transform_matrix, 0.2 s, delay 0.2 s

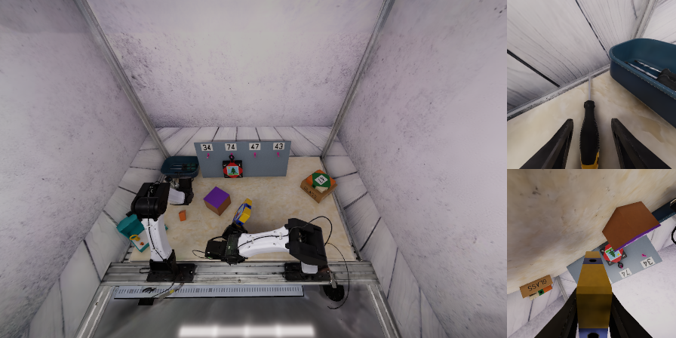R 175 12 135, 85 1 -52, 29 82 49, 30. L 440 433 42, 50 77 -40, 84 -55 -1, 50. Camera -142 -67 893, 66 0 -75, 0 -100 0
right matrix: -0.432 0.291 0.854 0.175 0.568 0.823 0.006 0.012 -0.701 0.487 -0.521 0.135; gripper: 0.030
left matrix: 0.231 0.836 0.498 0.440 0.328 -0.549 0.769 0.433 0.916 -0.014 -0.401 0.042; gripper: 0.050

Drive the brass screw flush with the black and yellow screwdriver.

right gripper: 0.000
left matrix: 0.217 0.831 0.512 0.439 0.326 -0.556 0.764 0.434 0.920 0.001 -0.392 0.025
